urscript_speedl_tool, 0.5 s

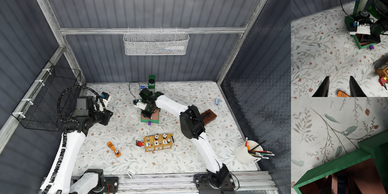R -6 850 536, -25 96 14, 49 1 87, 27. L -204 636 412, 28 71 65, 92 0 -39, 31. Camera 880, -1 77 63, 100 1 0

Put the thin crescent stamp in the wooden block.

speedl(in_tool([0.000, 0.000, -0.001, 0.01, 0.00, -0.01]), a=5) # right
rq_move(247) # right
speedl(in_tool([0.000, 0.000, 0.000, 0.00, 0.00, 0.00]), a=5) # left
rq_move(168) # left
